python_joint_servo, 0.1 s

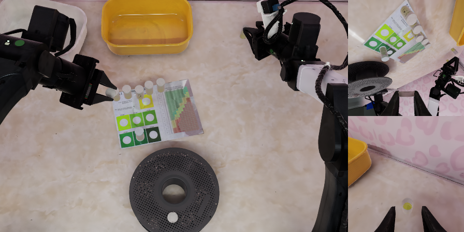R joints -1 134 86 20 -27 -14, 609 -239 68, 79 44 -43, 49 -87 0, 37. L joints -14 104 88 -56 34 -83, 369 116 168, 10 -61 -79, 88 -32 36, 22. Camera 20 -6 877, 38 -2 -92, -1 -100 2
right.servo_j([-0.025, 2.331, 1.496, 0.341, -0.471, -0.243])
right.gripper.move(0.037)
left.servo_j([-0.241, 1.823, 1.538, -0.975, 0.600, -1.451])
left.gripper.move(0.022)

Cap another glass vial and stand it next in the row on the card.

right.servo_j([-0.022, 2.351, 1.505, 0.351, -0.472, -0.243])
right.gripper.move(0.038)
left.servo_j([-0.240, 1.823, 1.538, -0.975, 0.600, -1.451])
left.gripper.move(0.000)
